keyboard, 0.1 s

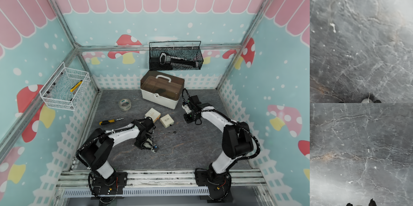R 244 805 486, -11 96 27, 93 0 38, 12. L -61 863 313, 14 99 -6, -55 2 -83, 25. Camera 887, 0 78 62, 100 -1 0

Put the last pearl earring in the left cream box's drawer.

R> x3 L> a1 f1 x6
